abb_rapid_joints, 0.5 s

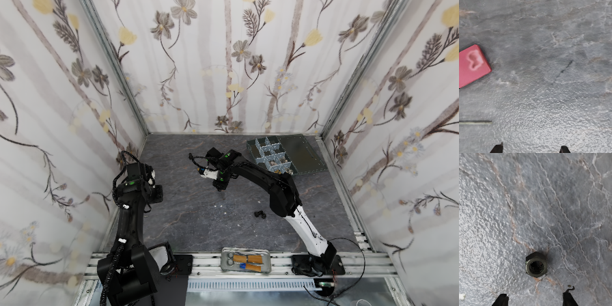R joints 49 142 132 -68 -2 -24, 340 100 61, 9 17 -98, 95 -30 4, 35. L joints 20 64 50 -55 5 8, 237 376 137, 37 5 -93, 17 -98 1, 40. Camera -130 69 884, 63 -1 -77, 0 -100 2
T_ROB_R: MoveAbsJ [48.6,142.0,131.5,-68.2,-2.0,-23.6], vmax, fine, tool0;
T_ROB_R: g_MoveTo 35.1;
T_ROB_L: MoveAbsJ [20.4,64.4,50.4,-54.5,5.3,7.6], vmax, fine, tool0;
T_ROB_L: g_MoveTo 40.0;

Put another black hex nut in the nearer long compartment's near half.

T_ROB_R: MoveAbsJ [48.6,149.0,134.8,-67.4,-1.8,-23.6], vmax, fine, tool0;
T_ROB_R: g_MoveTo 35.6;
T_ROB_L: g_MoveTo 40.1;
